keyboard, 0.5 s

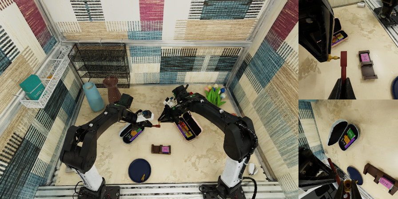R 58 716 437, -72 69 -7, 69 72 -4, 12. L -2 719 408, 84 54 -6, -14 10 -98, 7. Camera 875, -1 77 63, 100 1 0

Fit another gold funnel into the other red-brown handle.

R> a1 s1 q1 x12 L> x7
